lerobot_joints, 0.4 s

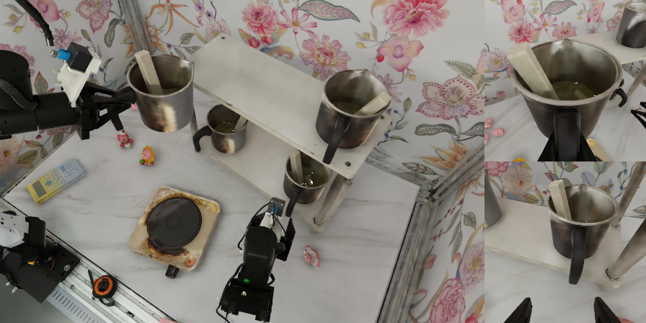R joints 18 63 31 7 9 3, 349 -222 173, 90 13 -42, 16 -99 3, 54. L joints -42 73 101 -51 -16 -7, 293 105 448, 84 -38 -38, -41 -91 -1, 18. Camera 51 -301 880, 47 28 -84, 51 -86 0
{"right_j1.pos": 18.1, "right_j2.pos": 62.6, "right_j3.pos": 30.7, "right_j4.pos": 7.4, "right_j5.pos": 9.0, "right_j6.pos": 2.5, "right_grip.pos": 58, "left_j1.pos": -42.4, "left_j2.pos": 73.5, "left_j3.pos": 101.1, "left_j4.pos": -50.9, "left_j5.pos": -16.2, "left_j6.pos": -6.6, "left_grip.pos": 19}

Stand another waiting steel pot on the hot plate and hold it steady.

{"right_j1.pos": 17.6, "right_j2.pos": 66.8, "right_j3.pos": 29.8, "right_j4.pos": 16.7, "right_j5.pos": 12.6, "right_j6.pos": 4.4, "right_grip.pos": 59, "left_j1.pos": -40.9, "left_j2.pos": 76.0, "left_j3.pos": 108.9, "left_j4.pos": -52.3, "left_j5.pos": -16.5, "left_j6.pos": -5.7, "left_grip.pos": 0}
